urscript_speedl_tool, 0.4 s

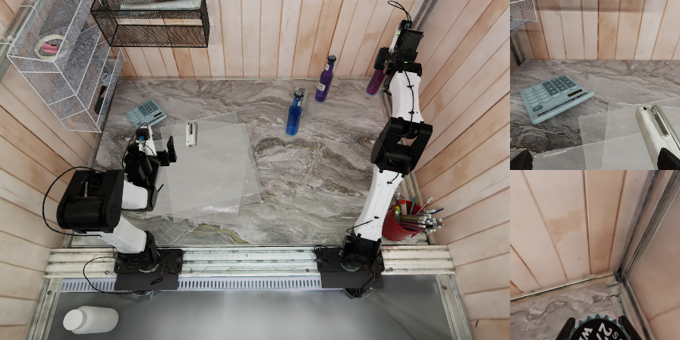R 460 699 803, 22 51 83, 97 -1 -25, 30. L -327 815 537, -2 20 98, 100 0 3, 95. Camera 924, 0 89 46, 100 0 0

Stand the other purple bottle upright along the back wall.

speedl(in_tool([-0.024, 0.000, 0.017, 0.00, -0.01, 0.01]), a=5) # right
rq_move(255) # right
speedl(in_tool([0.000, 0.000, 0.000, 0.00, 0.00, 0.00]), a=5) # left
rq_move(0) # left
